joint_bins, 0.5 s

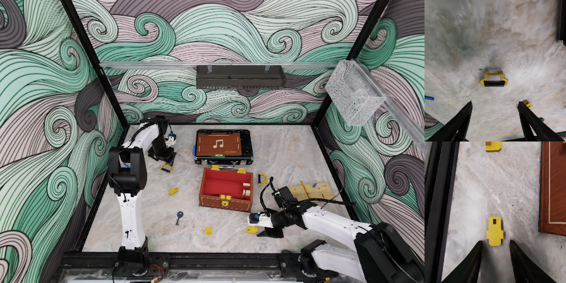R joints 26 68 19 -25 -32 -60, 129 -144 16, -1 57 -82, 100 2 0, 45. L joints -4 126 106 -71 0 18, 420 275 75, -1 0 -100, -38 -93 0, 74. Camera -139 40 871, 65 1 -76, 0 -100 0

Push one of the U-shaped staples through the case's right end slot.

128 128 128 128 128 128 0 128 128 128 128 128 128 205
